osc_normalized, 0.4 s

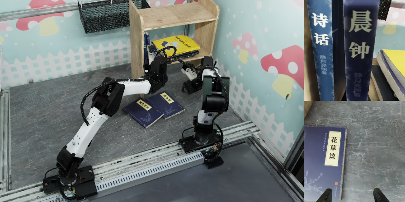R 262 -354 117, 63 18 -75, 26 -97 -1, 50. L 406 -194 254, 100 -3 3, -3 -99 10, 9. Camera -726 236 1018, 70 -28 -66, -36 -93 1

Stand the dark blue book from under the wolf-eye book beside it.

[0.000, 0.000, 0.000, 0.000, 0.000, 0.000, -0.09, -0.001, 0.000, -0.017, 0.006, 0.002, -0.003, 1.00]
